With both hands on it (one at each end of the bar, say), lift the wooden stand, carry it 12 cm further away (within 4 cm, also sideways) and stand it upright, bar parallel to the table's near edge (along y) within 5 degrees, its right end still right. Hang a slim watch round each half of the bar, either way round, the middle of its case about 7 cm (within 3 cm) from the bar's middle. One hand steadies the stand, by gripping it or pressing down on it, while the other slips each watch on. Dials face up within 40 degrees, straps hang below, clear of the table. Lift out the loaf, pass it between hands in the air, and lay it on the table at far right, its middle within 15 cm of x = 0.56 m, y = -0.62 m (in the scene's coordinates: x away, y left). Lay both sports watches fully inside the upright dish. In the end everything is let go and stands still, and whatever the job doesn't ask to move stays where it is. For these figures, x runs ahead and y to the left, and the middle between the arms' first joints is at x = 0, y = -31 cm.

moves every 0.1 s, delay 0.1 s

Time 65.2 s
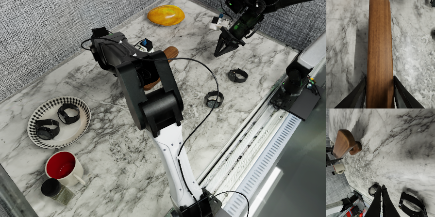C556 R550652414445582482572557539007 L481656390537583542575500434050

R555507479519518470509
R557510480518519470515
R556510482519519470510
R546509483516513476512
R536506484514509481507
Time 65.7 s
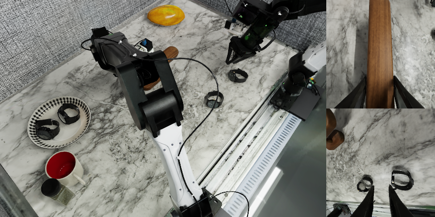C556 R562651402468594505586527542030 L481656390537583542575500434050

R526504495511508488500
R519502503508507492500
R514500510506507495500
R511500510506506497500
R509500509505505497500
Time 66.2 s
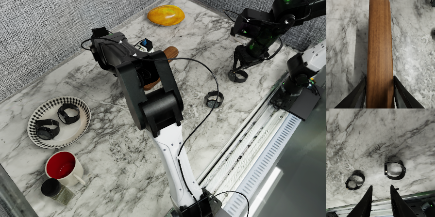C556 R567652397478597512590515542035 L481656390537583542575500434050

R508499508505504498500
R507500506504503498500
R505500504503502499500
R504500502
R502501501
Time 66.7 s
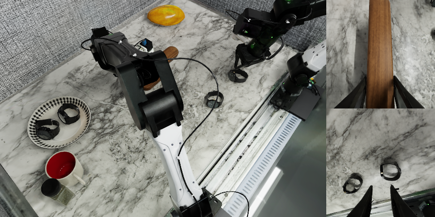C556 R569651400480596518592512538035 L481656390537583542575500434050

R501502500
R501502499
R501502499
R501502499
R501502499
R501502499
R501502499
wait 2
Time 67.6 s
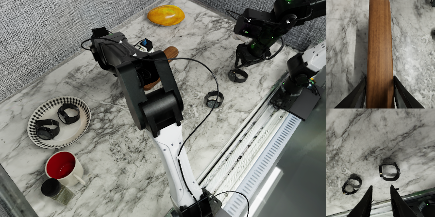C556 R569652400481596518592511538035 L481656390537583542575500434050

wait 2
R494511500499498501500
R487521500498496503500
R486527502498496503500
R485526503498497504500
R485521503499498504500
R486519503499498504500
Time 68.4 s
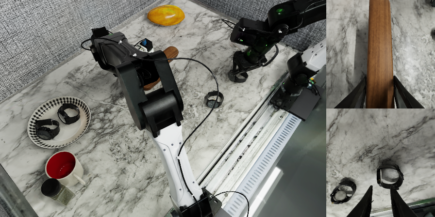C556 R569662400482597517591510539035 L481656390537583542575500434050

R490515502499499502500
R494512502
R494506501
R494503500
R494500500
